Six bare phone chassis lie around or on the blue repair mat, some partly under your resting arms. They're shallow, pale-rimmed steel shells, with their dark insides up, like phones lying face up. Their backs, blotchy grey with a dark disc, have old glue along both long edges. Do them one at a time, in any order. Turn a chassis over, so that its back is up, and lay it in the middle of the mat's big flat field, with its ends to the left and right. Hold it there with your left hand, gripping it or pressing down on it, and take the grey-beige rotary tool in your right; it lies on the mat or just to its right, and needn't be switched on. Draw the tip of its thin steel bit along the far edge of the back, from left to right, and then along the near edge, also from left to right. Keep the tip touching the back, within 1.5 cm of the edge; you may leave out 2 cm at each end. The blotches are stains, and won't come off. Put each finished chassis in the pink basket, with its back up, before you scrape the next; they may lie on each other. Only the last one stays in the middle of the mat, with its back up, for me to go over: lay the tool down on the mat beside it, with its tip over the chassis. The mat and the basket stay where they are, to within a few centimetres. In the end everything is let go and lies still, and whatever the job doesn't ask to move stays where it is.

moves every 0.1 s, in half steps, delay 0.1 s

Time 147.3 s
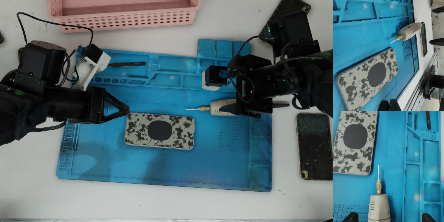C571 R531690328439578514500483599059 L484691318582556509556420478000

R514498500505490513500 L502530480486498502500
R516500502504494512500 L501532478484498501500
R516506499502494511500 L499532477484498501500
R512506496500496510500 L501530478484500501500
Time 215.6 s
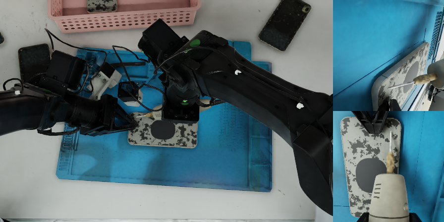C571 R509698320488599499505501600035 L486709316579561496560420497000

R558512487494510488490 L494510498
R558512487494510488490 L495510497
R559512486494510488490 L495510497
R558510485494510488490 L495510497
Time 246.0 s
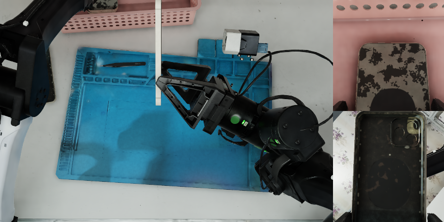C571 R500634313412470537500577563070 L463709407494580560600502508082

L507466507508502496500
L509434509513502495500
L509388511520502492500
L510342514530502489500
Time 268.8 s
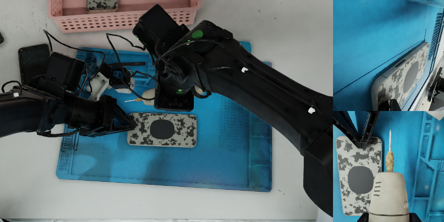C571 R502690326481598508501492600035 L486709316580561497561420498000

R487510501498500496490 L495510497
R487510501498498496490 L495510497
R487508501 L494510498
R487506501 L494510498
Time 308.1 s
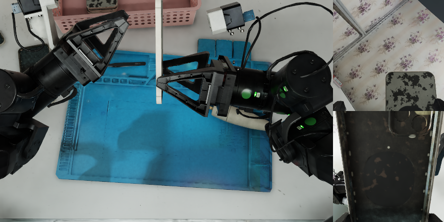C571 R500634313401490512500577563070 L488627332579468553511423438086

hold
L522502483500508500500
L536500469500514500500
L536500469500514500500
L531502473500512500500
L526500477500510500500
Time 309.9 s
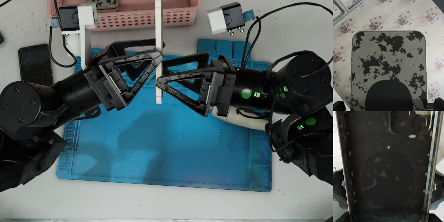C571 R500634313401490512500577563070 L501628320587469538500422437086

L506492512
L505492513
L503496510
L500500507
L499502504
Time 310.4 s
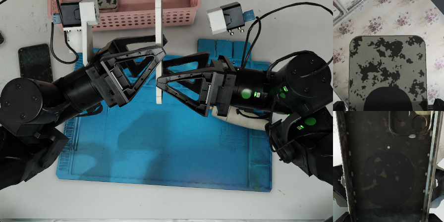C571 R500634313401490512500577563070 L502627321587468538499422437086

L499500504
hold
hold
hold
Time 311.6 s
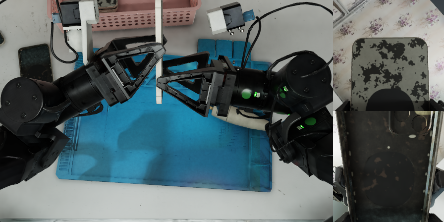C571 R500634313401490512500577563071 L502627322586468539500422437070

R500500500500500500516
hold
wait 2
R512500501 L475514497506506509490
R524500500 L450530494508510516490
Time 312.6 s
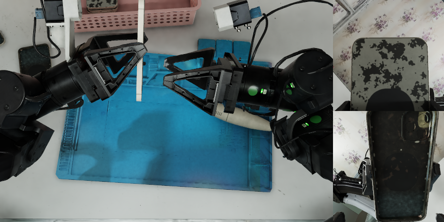C571 R505633314401490513501577564086 L495632323591476533506427432070

R574514486502496494500 L505584472521528547490
R569520485504494488473 L514588470522530548490
R565528485507492483473 L515588476521530549490
R549538486508492479485 L512584479522528548490
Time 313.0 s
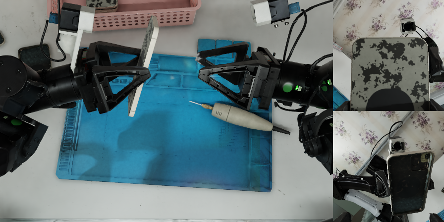C571 R516632315402491515503574567067 L496642320597492522512435425070

R536542487510492475500 L511586481522526548490
R527538490511492474500 L510590480521528549490
R525532493516494474500 L508594479521528549490
R525534493515496476500 L507596476518528550490
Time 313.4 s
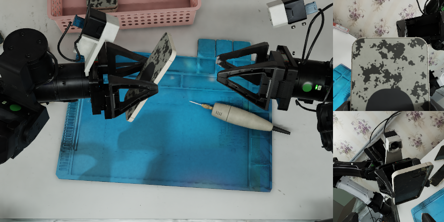C571 R523635317401502514512568573059 L498653320598516511517451415070

R526542491513496475500 L505598472518528550490
R526542491511496474500 L508598469518528550490
R526540491513496475500 L505596472520528551490
R526546491510494475500 L503594472520526551490
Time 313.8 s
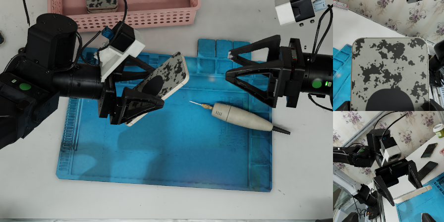C571 R527637318402512516520557580059 L501665318593538502516464408070

R527552490507494476500 L500592476520526551490
R527548490507496476500 L497590476520524551490
R526544487509496477500 L498588479520524551490
R526540487510496475500 L497586480521524549490
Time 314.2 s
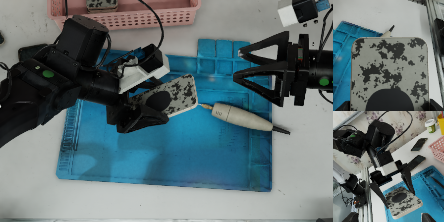C571 R531642320404522516525548584059 L502678316581559496511479403070

R527540490510498475500 L496584482521524549490
R527538490509498477500 L494592484520522548490
R525536489508498479500 L492598487518520547490
R520530490504498483500 L490582490515516538490
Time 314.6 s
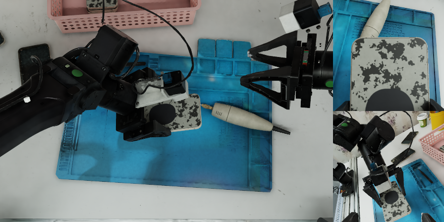C571 R535645321407532519530537588059 L504691314565576495502491400070

R518526488504498483500 L487582494512512531490
R520526490504498483500 L488582496512510528490
R519522491503498485500 L491578496510510524490
R520524492503498485500 L490576493504508518490
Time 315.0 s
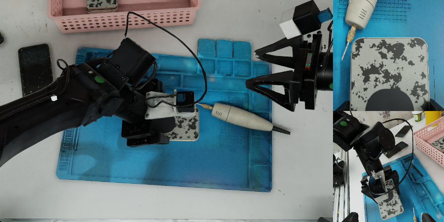C571 R537648321410538521533529590059 L503702314553585497496498400070

R522528493504498483500 L490566493502504511490
R525528493507498480500 L490546490501502506490
R526528494508498479500 L492532487
R526528494508498479500 L493518485
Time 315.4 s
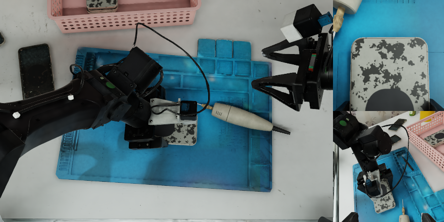C571 R541650323414545524535519592059 L503709315550587498495501400070

R526530494508498479500 L493514485
R528532495508498479500 L493516483495500504514
R526530494508498479500 L491516481494500505513
R525528493507498480500 L490484483490498503512
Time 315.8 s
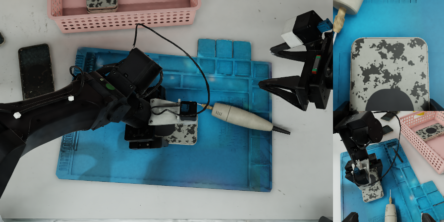C571 R545653324420552529537506593059 L503709314550587499494502400082

R521526491506498482500 L490450490489494502500
R520524490503500485500 L490422493488490499500
R520528490504500483500 L492412501483478493500
R520534490508500481500 L488418504475468487500
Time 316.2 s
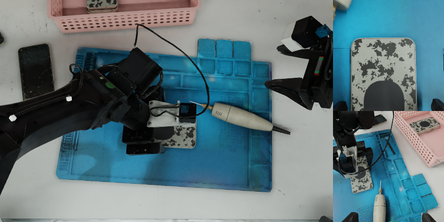C571 R548656326425557532537497593059 L502704313549587497496498400082

R517546490510498480500 L479436502464460484500
R513556489511498478500 L477448501458456483500
R502570494510500480500 L484444498458454480500
R492578494510500483500 L487440498458454480500
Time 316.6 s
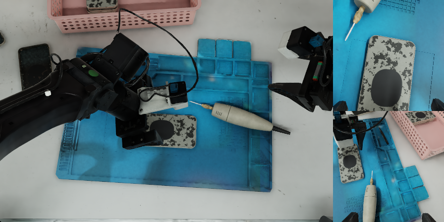C571 R551662327431563537537487592059 L498698315554584494516483403082

R479578495508498489500 L486442495458454480500
R474574499506500492500 L483448493458454480500
R468568500503502495500 L481458492455454480460
R467568498 L481466492455454480460
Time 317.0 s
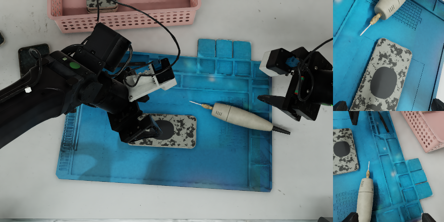C571 R547674326435566538534480592059 L496692316562578494534466413064

R464568499 L483478496456454479460
R466568500 L484484498459456478460
R476552500 L493482500471468482466
R480548498496504502500 L495480507474468481489
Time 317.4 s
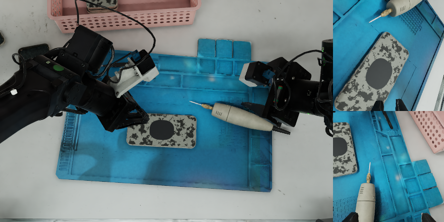C571 R541684327436566539534478592059 L492694315568573493549447431000

R481544496 L497478508477468481500
R481544489493502503500 L493480507478470482500
R485544487492502501500 L491482509475468480500
R487538488493502503500 L490482510473464479500
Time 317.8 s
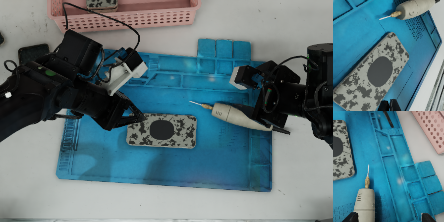C571 R539687328436565541535477591059 L490695316572569495555438444000

R490532486492502501500 L494482508478472482500
R493528483492500501500 L494480508480472483500
R497522483492500501500 L496478512481472482500
R497524480490500500500 L493482510480470483500
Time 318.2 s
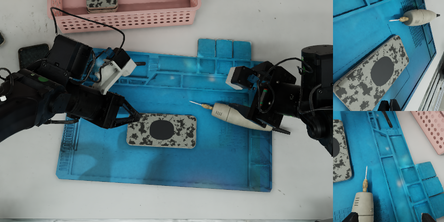C571 R538688329436564542535476590059 L489696316576565498559430460000

R498526479488500499500 L490484510478470482500
R497526476487500501500 L492482511478468482500
R498522479490500500500 L491482513478470482500
R500514486493500500500 L496478512486478485500
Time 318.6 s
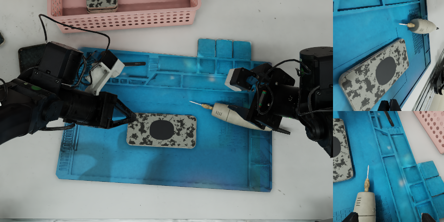C571 R538691327436565541535478591059 L486698316579562502561424478000

R499506492 L501474513492488487500
R501502496 L504474508498494489500
R501502496 L501476506500496490500
R500502497 L501478506500496493500
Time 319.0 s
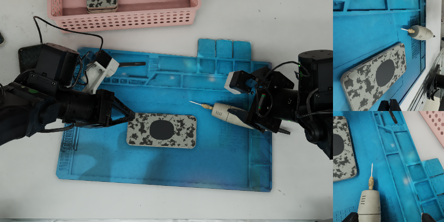C571 R538691327436566540535479591059 L486697317580560504560421483000

L499480504500498493500
L500484503502498494500
L500490500
L500496500
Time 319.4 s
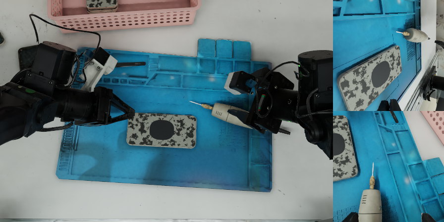C571 R538692327436566539535480591059 L486695318581558505558420484000

hold
hold
hold
R499526494490500500500 L498528496493500503500
R498550489481498499500 L496550495487498505500
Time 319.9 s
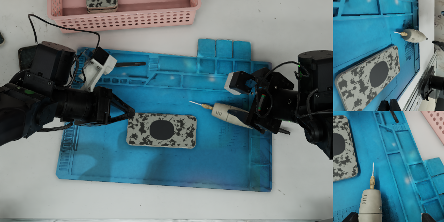C571 R538692326436566539535480592059 L486694318582557506557420483000

R498550489481498499500 L496552495487498505500
R498546486483498500500 L494558491484498506500
R498536489487498501500 L496548492487498505500
R496536488487498501500 L496546492487498505500
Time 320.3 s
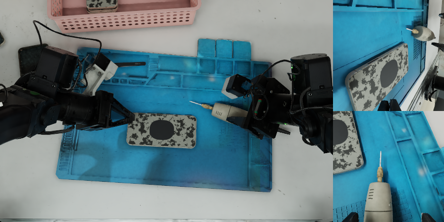C571 R538701324438572531535491593059 L486701317581559502559420489000

R497532490487498501500 L495544489485500507500
R496520495493498503500 L496536492488500506500
R497514498496498502500 L497532493489500505500
R496512499496498502500 L498530496491500506500
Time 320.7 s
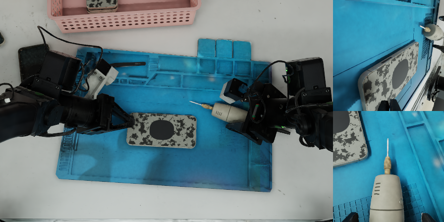C571 R538706322439575525535497594059 L486705316580560500560420493000

R496514499496498502500 L498530496491500506500
R496514499493500503500 L498530496491500506500
R496512502 L498530499491500506500
R495510504496498502500 L498528499492500504500
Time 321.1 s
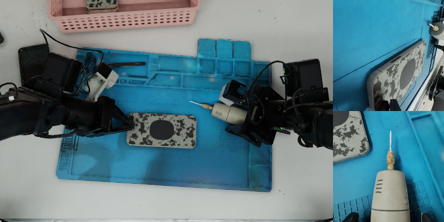C571 R538710321439576522535501594059 L485708315579561498561421496000

R494504505 L499520502495500504500
R495498507 L500514503
R495494507 L500514503
R495494507 L499514504
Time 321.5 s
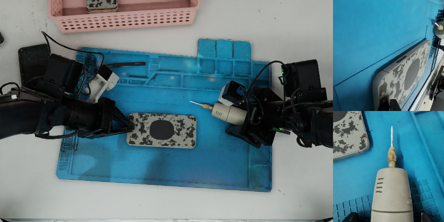C571 R538711321439576521535502594059 L485709315579561497561421497000

R495494507 L499514502
R495494507 L499514502
R495494507 L499514502
R497496505 L497514500497500505500
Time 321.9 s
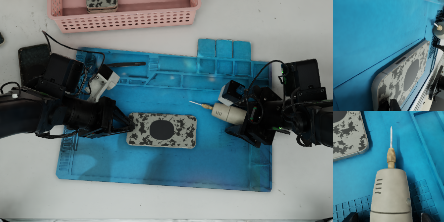C571 R538711322439576521535502594059 L486709315580560496560420497000

R498496503 L496514499498498506500
L494512498498498506500
L492512497498498506500
L492512497498498506500
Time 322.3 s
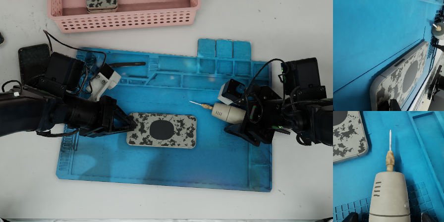C571 R538710322438576521534502594059 L486709315580560496560420497000

L494512498498498506500
R500500500500500500460 L494512498498498506500
R500500500500502500460 L494510498498498506500
R500500500500502500460 L494510498498498506500
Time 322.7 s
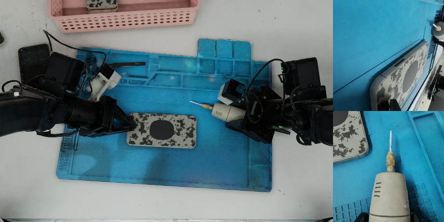C571 R538710322438576521534502594035 L486709315580560496560420497000

R500500500500502500465 L494510498498498506500
R500500500500500500465 L494510498498498506500
R500500500500500500465 L493510500498498506500
R500468500 L493510500498498506500
R500436500 L493510500498498506500
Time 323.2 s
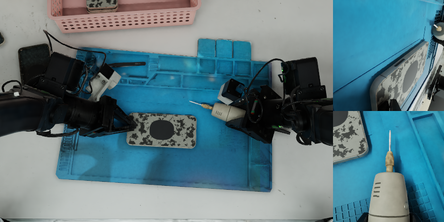C571 R538710322438576520534503594035 L486709315580560496560420497000

R482402504501496488490 L494510498498498506500
R465382507503492478490 L494510498500498507500
R450412501497490463490 L493510500500498507500
R453452494490492451490 L493510500500498507500
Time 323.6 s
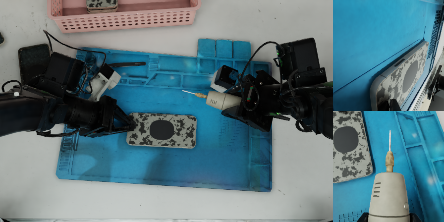C571 R530692325441578521527495596035 L486709315580560496560420497000

R461484489486496444490 L493510500500498507500
R466498493485498438490 L493510500501498506500
R464498499490496439490 L492510501501498506500
R459492503494494439490 L493510500500498507500
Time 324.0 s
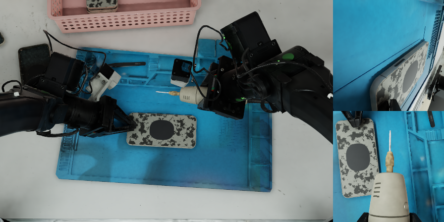C571 R519688325457590513517494598035 L486709315580560496560420497000

R482496502496498453490 L494510498498498506500
R481508499497498466490 L494510498498498506500
R482518494497498473490 L493510500498498506500
R469518502498496479490 L493510500498498506500
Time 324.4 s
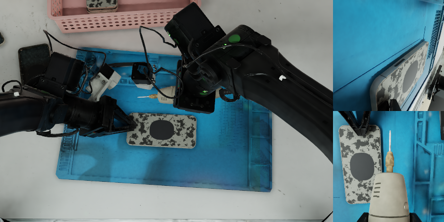C571 R510687325476597509509493599035 L486709315580560496560420497000

R460514504500494483490 L493510500498498506500
R472508505501496488490 L493510500500498507500
R481506506501498491490 L493510500501498506500
R488506506503500492490 L493510500500498507500
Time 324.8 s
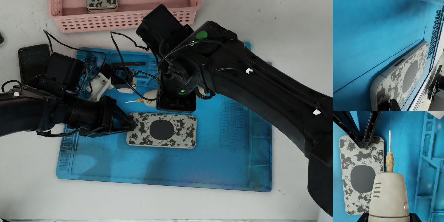C571 R502690325480598507504494600035 L486709315580560496560420497000

R487506505503498492490 L493510500500498507500
R488506504502498494490 L494510498498498506500
R488506506502500494490 L493510500500498507500
R490506507502500494490 L493510500500498507500
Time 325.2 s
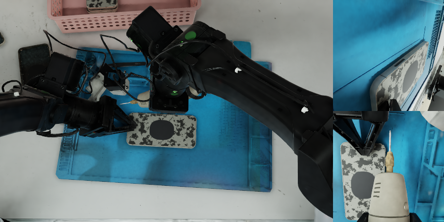C571 R499691324481598506501494600035 L486709315580560496560420497000

R488506506 L493510500500498507500
R491504506503500495490 L492510501501498506500
R497502505 L492510501501498506500
R503500507 L493510500500498507500
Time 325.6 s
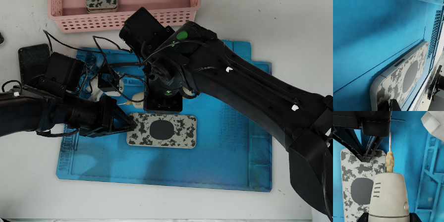C571 R497691324481598506500494600035 L486709315580560496560420497000

R504500508 L494510498498498506500
R504500508 L494510498498498506500
R504500505 L493510500498498506500
R503502502 L493510500498498506500
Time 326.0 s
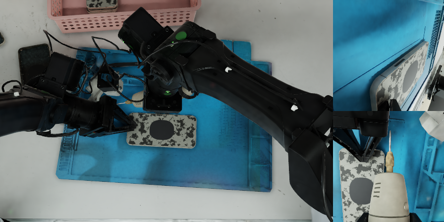C571 R497691325482598507501493600035 L486709315580560496560420497000

L493510500500498507500
L494510501501498506500
L493510500501498506500
L493510500498498506500
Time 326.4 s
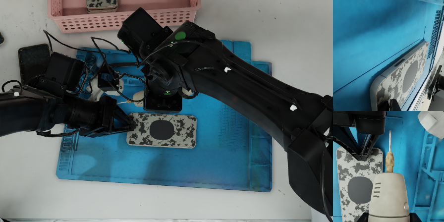C571 R498691325483598508501492600035 L486709315580560496560420497000

R517512490495500497490 L494510498498498506500
R535524478491502491490 L494510498498498506500
R539528476490502490490 L494510498498498506500
R538524478491502491490 L494510498498498506500
R524508487 L494510498498498506500
R516500494 L493510500498498506500
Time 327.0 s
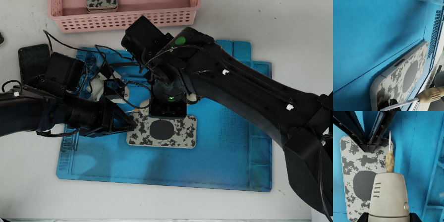C571 R501696322488599503501497600035 L486709315580560496560420497000

R512496496 L493510500498498506500
R512494496 L493510500498498506500
R512494496 L493510500500498507500
R512494496 L493510500500498507500
R510492500 L493510500500498507500
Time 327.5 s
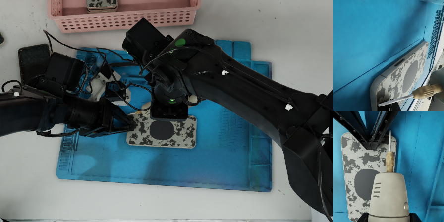C571 R502697321489599502501498600035 L486709315580560496560420497000

R505488503 L493510500501498506500
R506498502499500502490 L493510500501498506500
R508514499497500498490 L493510500500498507500
R513526495492502494490 L494510498498498506500
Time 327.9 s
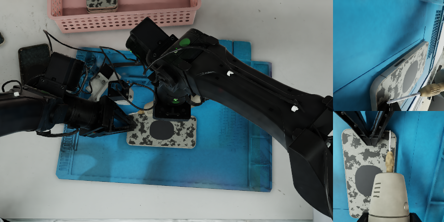C571 R503696321488599503502497600035 L486709315580560496560420497000

R519532494490502493490 L492512497498498506500
R527528493492504494490 L493510500498498506500
R537528489490506493490 L494510498498498506500
R541520487492506494490 L494510498498498506500
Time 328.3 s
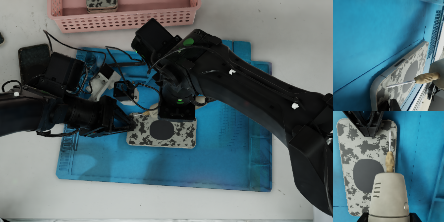C571 R506698321489599500504500600035 L486709315580560496560420497000

R544512487493506493490 L493510500498498506500
R552510486491508491490 L493510500498498506500
R552510486493508490490 L493510500498498506500
R553508484494508491490 L494510498500498507500
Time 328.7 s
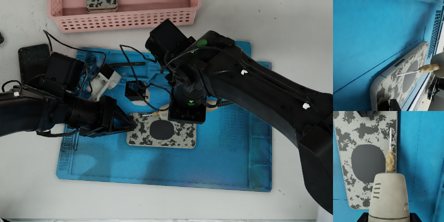C571 R513699320490600499509501600035 L486709315580560496560420497000

R553508484493508493490 L494510498501498506500
R554508482493508493490 L493510500500498507500
R550506484493508493490 L493510500498498506500
R549506483493508493490 L493510500498498506500
